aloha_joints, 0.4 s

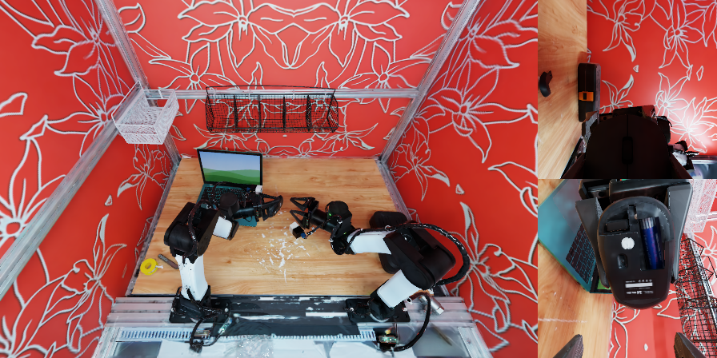R joints 31 93 31 56 -25 -85, 327 -27 158, 56 82 -12, 18 2 98, 65. L joints -17 109 39 76 62 -99, 331 40 165, 18 -98 3, 7 5 100, 58. Camera -137 67 870, 65 0 -76, 0 -100 0
[-0.298, 1.907, 0.674, 1.319, 1.075, -1.726, 0.60, 0.547, 1.630, 0.537, 0.976, -0.428, -1.484, 0.68]

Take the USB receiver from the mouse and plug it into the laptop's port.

[-0.298, 1.907, 0.674, 1.319, 1.075, -1.726, 0.18, 0.548, 1.627, 0.540, 1.011, -0.428, -1.474, 0.66]
